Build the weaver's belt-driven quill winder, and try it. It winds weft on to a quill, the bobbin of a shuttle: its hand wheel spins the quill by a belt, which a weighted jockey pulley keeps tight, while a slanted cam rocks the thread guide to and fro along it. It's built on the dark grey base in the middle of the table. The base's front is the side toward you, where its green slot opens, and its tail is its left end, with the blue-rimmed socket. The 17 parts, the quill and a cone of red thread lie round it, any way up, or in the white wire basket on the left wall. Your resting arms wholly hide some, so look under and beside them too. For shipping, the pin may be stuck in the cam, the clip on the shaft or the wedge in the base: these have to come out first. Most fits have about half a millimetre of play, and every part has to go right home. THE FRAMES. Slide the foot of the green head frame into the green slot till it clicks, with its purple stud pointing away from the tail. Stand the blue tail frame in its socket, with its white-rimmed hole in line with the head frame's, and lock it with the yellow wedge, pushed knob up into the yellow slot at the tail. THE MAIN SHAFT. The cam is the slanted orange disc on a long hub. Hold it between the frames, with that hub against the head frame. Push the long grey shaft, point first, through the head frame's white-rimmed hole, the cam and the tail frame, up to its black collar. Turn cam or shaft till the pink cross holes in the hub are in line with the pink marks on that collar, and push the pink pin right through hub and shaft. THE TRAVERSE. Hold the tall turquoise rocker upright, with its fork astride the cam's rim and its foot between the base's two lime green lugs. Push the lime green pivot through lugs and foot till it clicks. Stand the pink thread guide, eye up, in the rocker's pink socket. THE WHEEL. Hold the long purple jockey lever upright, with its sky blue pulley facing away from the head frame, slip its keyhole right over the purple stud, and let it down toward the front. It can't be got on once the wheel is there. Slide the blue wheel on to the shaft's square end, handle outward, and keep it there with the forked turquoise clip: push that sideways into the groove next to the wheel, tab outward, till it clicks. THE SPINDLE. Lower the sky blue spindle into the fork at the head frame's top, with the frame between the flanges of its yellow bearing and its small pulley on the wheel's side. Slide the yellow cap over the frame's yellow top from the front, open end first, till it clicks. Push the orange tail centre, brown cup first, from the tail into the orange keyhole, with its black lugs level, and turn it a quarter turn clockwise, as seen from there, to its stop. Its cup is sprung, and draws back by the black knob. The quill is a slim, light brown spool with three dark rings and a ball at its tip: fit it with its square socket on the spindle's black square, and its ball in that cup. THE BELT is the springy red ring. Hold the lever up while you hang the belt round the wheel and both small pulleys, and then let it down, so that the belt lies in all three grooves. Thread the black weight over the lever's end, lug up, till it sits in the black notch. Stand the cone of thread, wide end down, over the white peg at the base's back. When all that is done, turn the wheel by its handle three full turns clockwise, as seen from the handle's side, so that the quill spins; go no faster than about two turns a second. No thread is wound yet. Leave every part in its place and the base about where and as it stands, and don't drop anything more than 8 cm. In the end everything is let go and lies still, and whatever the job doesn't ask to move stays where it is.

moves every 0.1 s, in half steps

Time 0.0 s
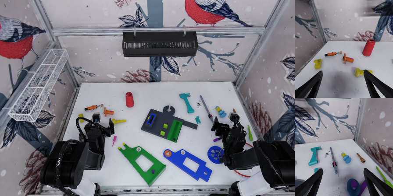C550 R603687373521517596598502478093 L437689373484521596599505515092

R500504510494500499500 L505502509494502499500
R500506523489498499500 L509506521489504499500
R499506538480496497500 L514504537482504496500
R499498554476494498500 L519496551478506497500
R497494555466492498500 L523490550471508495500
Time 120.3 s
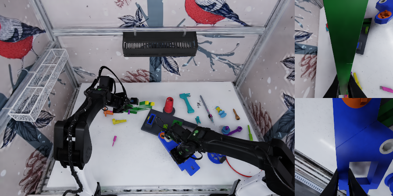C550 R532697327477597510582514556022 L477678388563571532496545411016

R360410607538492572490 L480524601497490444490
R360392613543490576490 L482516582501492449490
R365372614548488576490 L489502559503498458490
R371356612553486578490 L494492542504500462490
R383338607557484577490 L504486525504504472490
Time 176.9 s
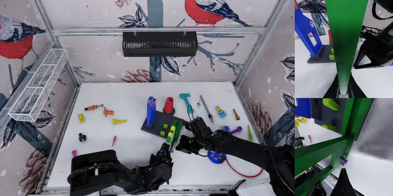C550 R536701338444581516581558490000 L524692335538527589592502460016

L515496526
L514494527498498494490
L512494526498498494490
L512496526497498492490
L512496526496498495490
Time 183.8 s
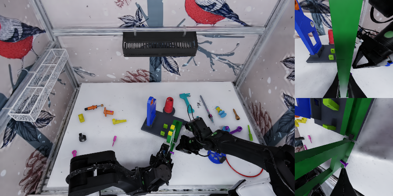C550 R536701338444581516581558490000 L524691333539526588592499460016

L496502495
L496504498
L497504500
L497504500
L497504500
L497504500
L498504501
L498504501
L498504501
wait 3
L498502501504500502490
hold
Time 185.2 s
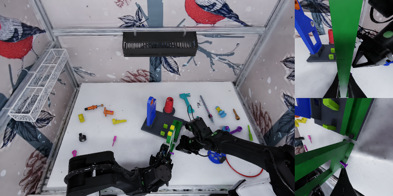C550 R536701338444581516581558490000 L524691333539526588592499460016

L498502501506498501490
L500502503507498500490
L501500504507498500490
L501500504506498498490
L502498503506498498490
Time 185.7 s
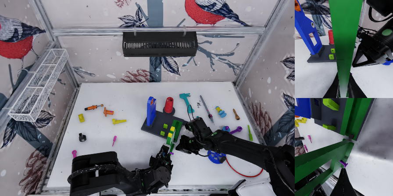C550 R536701338444581516581558490000 L524692333539524589592500460016

L502498503506498495490
L502496503506500495490
L501494502
L503494500
L503494500
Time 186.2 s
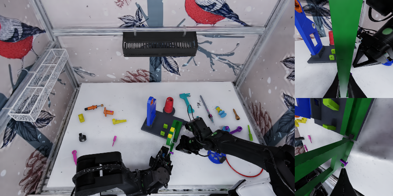C550 R536701338444581516581558490000 L523692333538522590592501460016

L504494502
L503494500
L503494500
L501494502
L501494502
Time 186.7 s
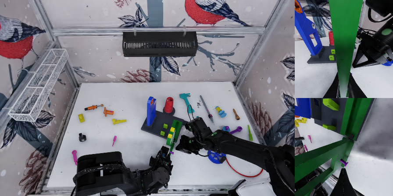C550 R536701338444581516581558490000 L524692333539521590592501460016

L501496502
hold
hold
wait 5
L500498503500498500490
L499498508
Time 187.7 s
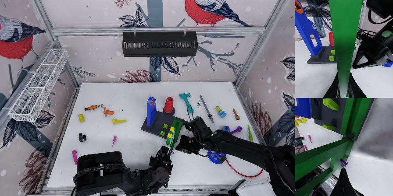C550 R536701338444581516581558490000 L524691333538520590592500461016

L499498508
L499498506
hold
L504498499
L504498499
L504498499
L504498499
L504498499
L504498499
L504498499
L504498499
L503498500
L503498500
L506498498
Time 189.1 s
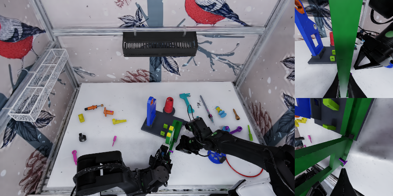C550 R536701338444581516581558490000 L523691334538520590592500462016

L509498495
L510498503
L505502509
L502504509
L502502506
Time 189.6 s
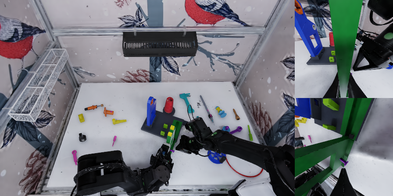C550 R536701338444581516581558490000 L524691335538520590592499461016

L501502504
L501502504
L501500504
L501500504
hold
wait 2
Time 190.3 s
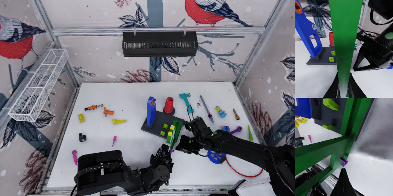C550 R536701338444581516581558490000 L524691335538520590592500461016

hold
hold
hold
L502500503
L503500508
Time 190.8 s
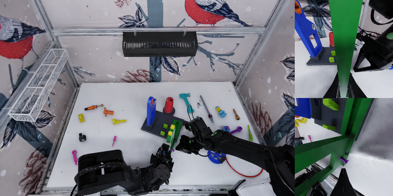C550 R536701338444581516581558490000 L524691336538521590592500462016

L505498509
L504498505
hold
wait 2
L504498505
L506498511
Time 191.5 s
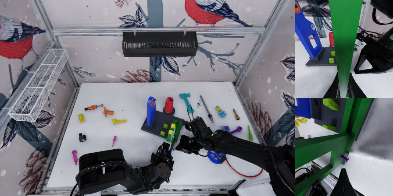C550 R536701338444581516581558490000 L525691337537521590592500462016

L507498515
L508498517
L505498514
L505498514
L505498514
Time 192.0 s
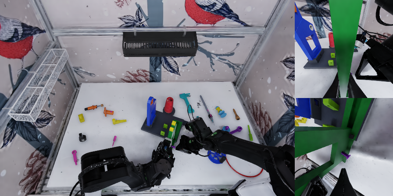C550 R536701338444581516581558490000 L526691341537521590592500462016

L505498509
L504498505
hold
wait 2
L500498500499502498520
L500498500499502498520
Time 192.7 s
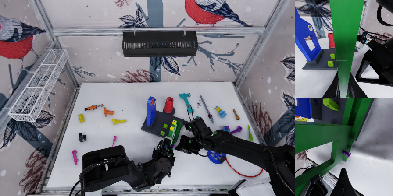C550 R536701338444581516581558490000 L527691342538520590592499461026

L500498500499502498517
L496506498
L495510496
L493510498
L493510498
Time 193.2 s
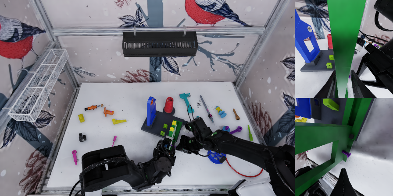C550 R536701338444581516581558490000 L528690342539519590592498461034

L493510498
L493508498
L493506498
L494504499
hold
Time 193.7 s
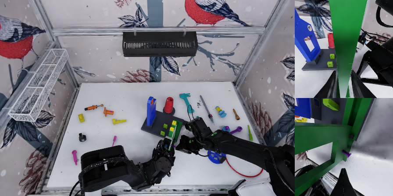C550 R536701338444581516581558490000 L527691342539521590592499461034

hold
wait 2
R515494513501502494500 L496496485
R531488524504502489500 L494494472
R560474539507504480500 L487490460
R584466547509502473500 L483488452
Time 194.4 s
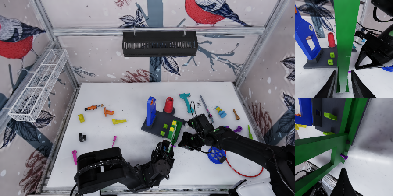C550 R541698343448583520583555489000 L526690338540521589591499459034

R614456543508502464500 L480490457
R634448536507498457500 L478494464500494500500
R647436518505496454500 L483518478494492502465
R654428503502492450500 L490542487485490504465
R651418487502488450500 L493572490474486505486
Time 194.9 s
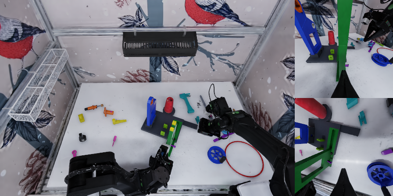C550 R567685355469591529593535488000 L523691332540525588592496460000

R648412479502486453500 L496592488466482506500
R635406475506484455500 L495596491465478507500
R620404476510484457500 L488596497466476508500
R596410477512484460500 L489572509476480508500
R578420480513484465500 L495554519483486508500
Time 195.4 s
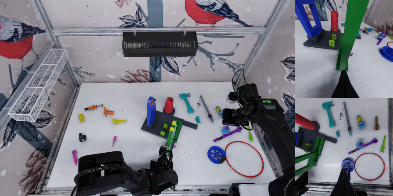C550 R592665357491592538599513493000 L523704331530542586595491471000

R558436483509486473500 L499534516489492506500
R545450486509490478500 L501522512494496505500
R529470485503492485500 L504516502
R513484485501494492500 L507512500
R505490486501496494500 L506512501
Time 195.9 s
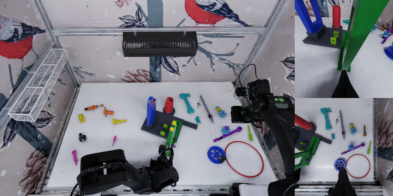C550 R598658356497591542600503499000 L522707333528545585596491474000

R504490489 L506510501
R503490490 L503510500
R503490490 L500506500
R501490492
R502494496
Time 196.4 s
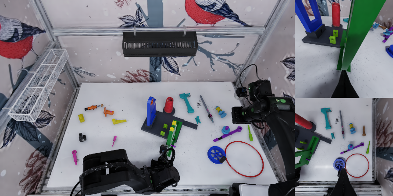C550 R598657355498591542600502500000 L523708333527546585596492474000

hold
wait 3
L502502506
L507502512
L511502517
L510496520
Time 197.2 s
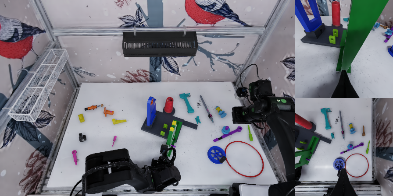C550 R598656355498590543600502500000 L523709334526546585597493475000

L509494518
L512494519
L513492523
L514492525
L511492521
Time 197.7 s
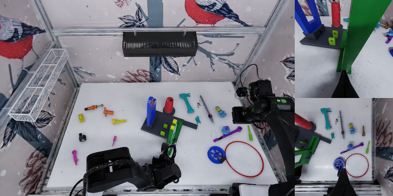C550 R598656355498590543600502500000 L524709336525546585597494475000

L511494514
L510494507
L510494507
L510494507
L510494507
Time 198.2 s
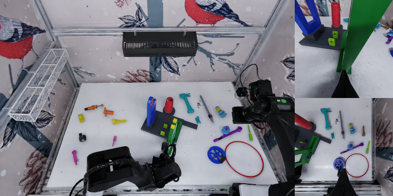C550 R598656355498590543600502500000 L524709337525546585597494475000

L508494507
L505494504
L503496500
hold
L506498511
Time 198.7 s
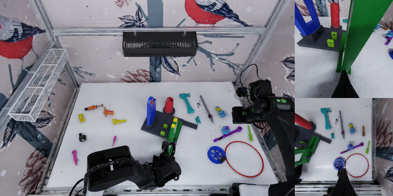C550 R598657355498591542600502500000 L525708338526546585596493474000

L510498523
L516498533
L516500538
L515502536
L514504535
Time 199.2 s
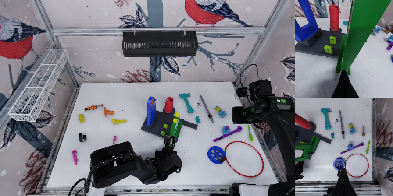C550 R598657355498591542600502500000 L528707345526545585596491475000

L514504535
L516506533
L516506533
L516506533
L510508523
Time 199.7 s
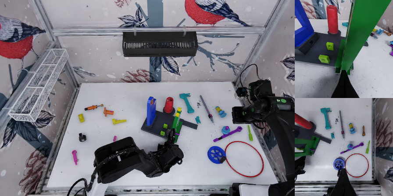C550 R598657355498591542600502500000 L531707352526545585596491475000

L509508518
L507508515
L508508517
L505508514
L505502516500500500500
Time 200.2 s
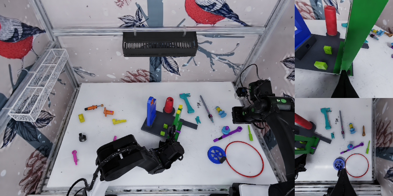C550 R598657355498591542600502500000 L533707356527545585596491474000

L506496521502498499500
L506496521
L503496513
L502498509
L502498509
L502498509
L502498509
L502498509
L502498509
L502498509
L502498509
L502498509
L502498509
L502498509
L501500502
L499502496499500498500
L499504488
L499504488
L495506484498502501500
L493508478
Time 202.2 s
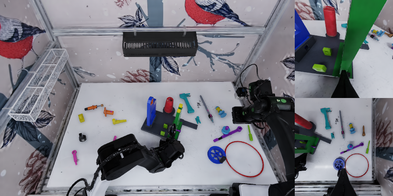C550 R598657355498591542600502500000 L533707357527545585596491474000

L492510473
L489510476
L489508479
L491506482
L491504482
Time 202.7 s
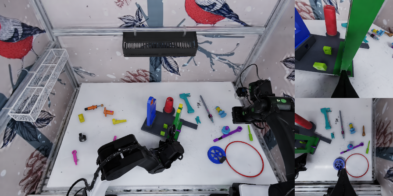C550 R598657355498591542600502500000 L533708356527545585596491474000

L491504482
L491506482
L492502486
L494494495
L496490501
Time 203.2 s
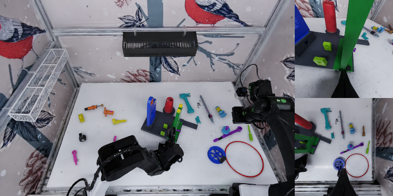C550 R598657355498591542600502500000 L532710354527546584596492473000

L497490502
L498492501
hold
hold
hold
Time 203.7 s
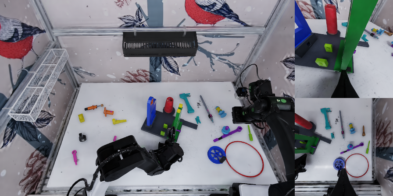C550 R598657355498591542600502500000 L532708354527545585596491474000

hold
L491498489497502502540
L483494478497506502540
L463482478492514506529
L451472485486522508505
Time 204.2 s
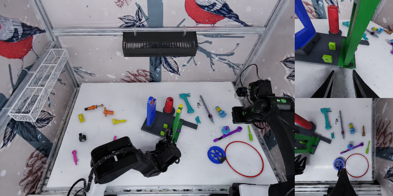C550 R598657355498591542600502500000 L528706351528547584596492472042

L430468504481532512500
L407470521479538516500
L390486537481538522500
L389500542484540525500
L396510545489536526500
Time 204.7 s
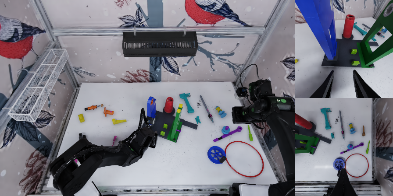C550 R598657355498591542600502500000 L503696361532555577593496464043

L402512543494534525500
L408512541499532521500
L406506542502530519500
L396506542504528515500
L386506539507526512500
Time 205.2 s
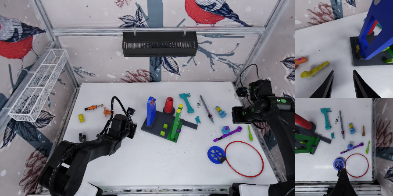C550 R598657355498591542600502500000 L476697373527559576592507461043

L382512530508528507500
L386520522510530503500
L405530510511532494500
L423538501510534487500
L459534499511534484500
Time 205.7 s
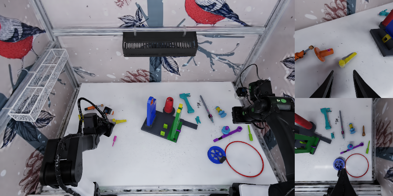C550 R598657355498591542600502500000 L447703377529559576591508459043

L482524503513532485500
L514514515515528486500
L530510522513524490500
L529502521512520493500
L520492520512516496500
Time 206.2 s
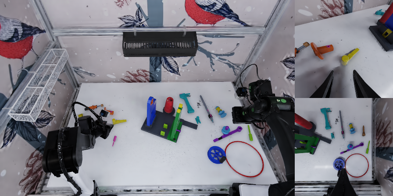C550 R598657355498591542600502500000 L445708377537556574588503453043

L516486518512514496500
L515488516509512495500
L515492513509512495500
L515494513508512497500
L513494510508510497500
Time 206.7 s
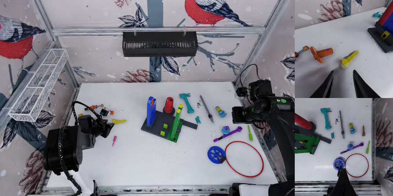C550 R598657355498591542600502500000 L446707379540553575587504451043

L509494505503508498500
L506496501
hold
L500504497
L498506497
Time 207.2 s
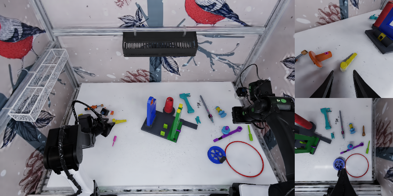C550 R598657355498591542600502500000 L448706380543551575585505448043

L498506497
L498506497
L499506498
L499506498
L499504498
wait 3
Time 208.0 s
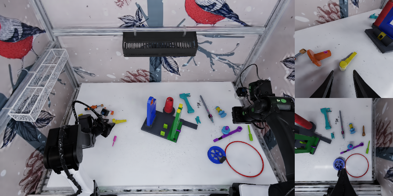C550 R598657355498591542600502500000 L448707380543552574585503448043

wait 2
L502506509501498502500
L507512515500496503500
L511516521
L511514524
L504506525504494502500
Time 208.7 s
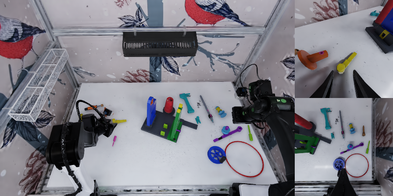C550 R598657355498591542600502500000 L450710381543554572585503447043

L500502523504494502500
L501500522506494501500
L503502523506496501500
L504504522
L501502517
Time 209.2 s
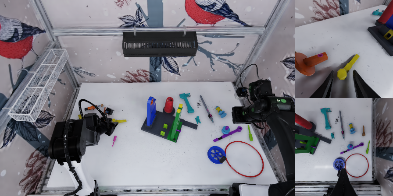C550 R598657355498591542600502500000 L451712384542554573585504448043

L500498513503496500468
L497494510503496500468
L499496508503496500483
L499496506503496500492
L499496506503498500492
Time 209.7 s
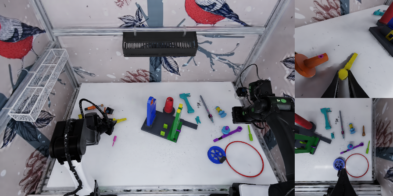C550 R598657355498591542600502500000 L451712385541554573586504449020

L499496506503498500492
L498496504
L500496503
L500496503
hold
